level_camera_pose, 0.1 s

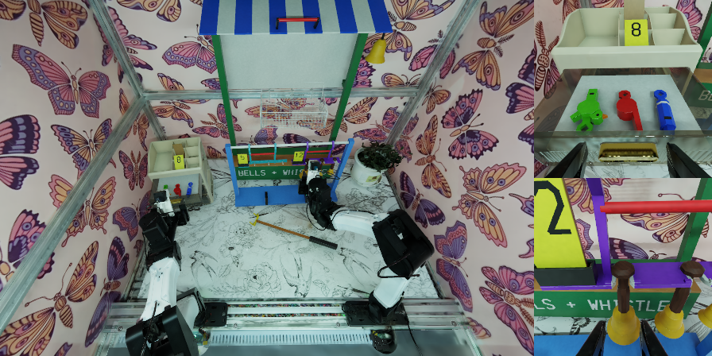R 165 700 589, -4 19 98, 100 0 4, 26. L -347 685 441, -16 24 96, 99 1 16, 63. Camera 903, -1 78 63, 100 1 0
R541675397496519598600500504026 L413671360484524596599501516063

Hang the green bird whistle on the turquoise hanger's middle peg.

L414673360485527595599500516064
